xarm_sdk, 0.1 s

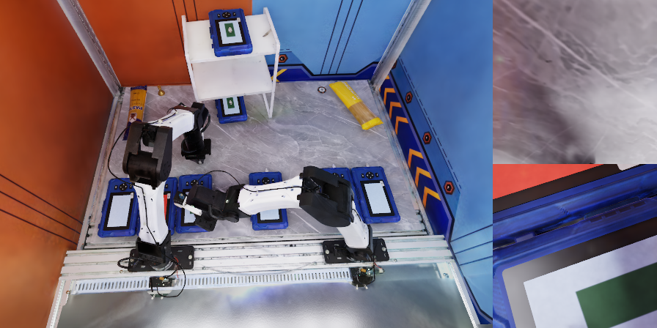R 130 194 41, 17 53 -83, 95 -32 -1, 0. L 356 200 14, -7 -3 -100, 2 -100 3, 10. Camera -179 48 912, 50 -2 -87, -4 -100 0
right.set_servo_cartesian([129.7, 193.6, 40.7, -179.3, -34.1, 71.0])
right.set_gripper_position(0)
left.set_servo_cartesian([355.9, 199.9, 14.2, 178.4, 3.8, 0.8])
left.set_gripper_position(90)

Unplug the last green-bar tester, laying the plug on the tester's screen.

right.set_servo_cartesian([129.0, 185.9, 28.0, -179.6, -31.7, 71.1])
left.set_servo_cartesian([349.0, 200.9, 15.3, 178.9, 5.5, 0.8])
left.set_gripper_position(0)
